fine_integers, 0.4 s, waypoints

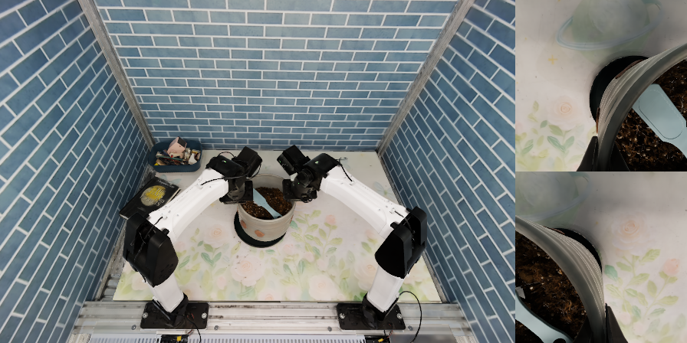R 333 -74 200, 32 5 -95, 6 -100 -4, 11. L 323 118 200, 33 -1 -95, 5 -100 3, 10. Camera -130 62 889, 64 -1 -77, 0 -100 2
33285,-7371,20037,-30531,-891,-5061,1062,32289,11830,19969,30779,822,5139,1024

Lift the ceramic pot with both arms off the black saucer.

27426,-23170,21607,-30556,2375,-5691,0,30066,-4796,21371,30099,-2096,5511,0
